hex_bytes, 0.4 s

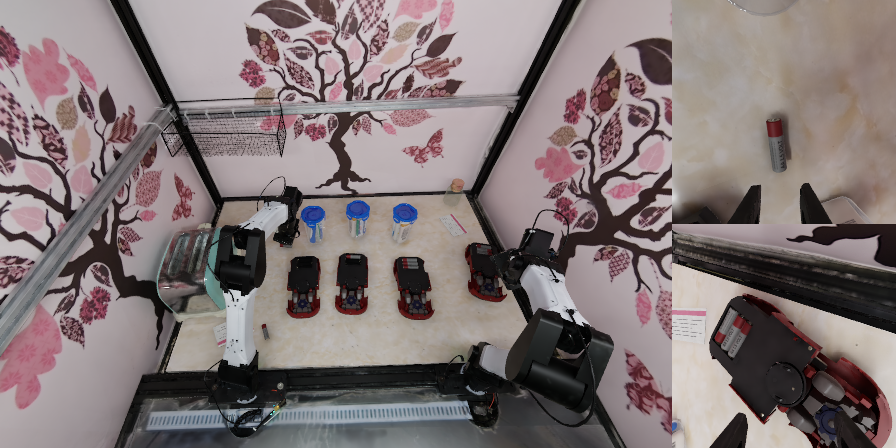R 493 730 435, 26 82 50, 36 40 -84, 54. L -206 794 615, -20 95 26, 24 -21 95, 27. Camera 860, -2 76 65, 100 3 0

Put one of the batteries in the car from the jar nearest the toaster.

80080080080080080066B7EE82081180081C7DEB86
